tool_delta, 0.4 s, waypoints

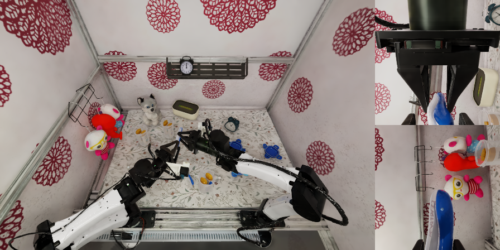R -27 570 409, -88 9 47, 8 100 -5, 23. L -44 567 355, 59 -1 81, 8 100 -4, 38. Camera 879, 0 77 64, 100 0 0

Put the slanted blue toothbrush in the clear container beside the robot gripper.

R500500500500500500496 L499501500499500500485
